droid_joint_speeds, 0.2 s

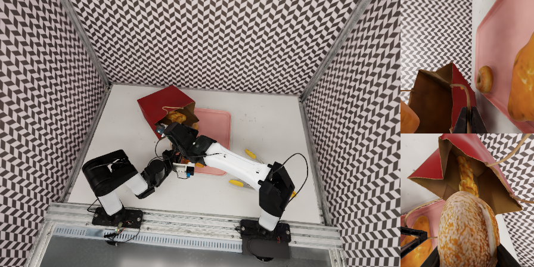R joints 60 101 86 -32 30 -27, 314 60 217, 73 25 -64, 68 -37 63, 51. L joints -47 101 14 79 -20 81, 295 71 106, 88 -45 -15, -18 -3 -98, 3. Camera -130 -41 975, 51 3 -86, 8 -100 1

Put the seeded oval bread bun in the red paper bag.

[-0.12, 0.43, 0.34, 0.16, -0.13, -0.07, 0.68, 0.00, 0.00, 0.00, 0.00, 0.00, 0.00, 0.99]
